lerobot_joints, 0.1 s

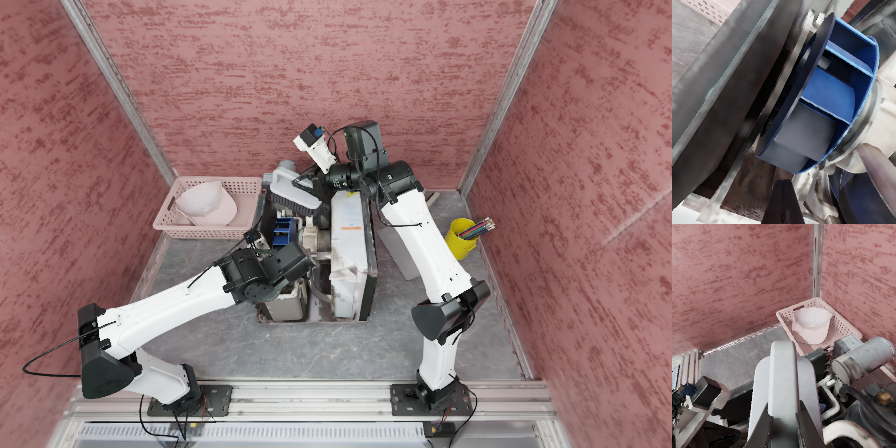R joints 28 106 131 -53 -39 -10, 368 16 420, 31 87 -39, 91 -39 -14, 16. L joints -58 86 82 -64 -36 -81, 258 78 224, 65 7 -76, 40 -87 27, 0. Camera -121 -68 885, 62 0 -79, 0 -100 0
{"right_j1.pos": 28.4, "right_j2.pos": 106.5, "right_j3.pos": 130.9, "right_j4.pos": -52.7, "right_j5.pos": -38.8, "right_j6.pos": -10.0, "right_grip.pos": 17, "left_j1.pos": -58.2, "left_j2.pos": 85.9, "left_j3.pos": 82.2, "left_j4.pos": -64.4, "left_j5.pos": -36.2, "left_j6.pos": -81.3, "left_grip.pos": 0}

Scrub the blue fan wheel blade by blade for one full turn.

{"right_j1.pos": 29.3, "right_j2.pos": 112.8, "right_j3.pos": 134.6, "right_j4.pos": -58.4, "right_j5.pos": -41.7, "right_j6.pos": -15.3, "right_grip.pos": 0, "left_j1.pos": -58.2, "left_j2.pos": 85.9, "left_j3.pos": 82.2, "left_j4.pos": -64.4, "left_j5.pos": -36.2, "left_j6.pos": -81.3, "left_grip.pos": 0}
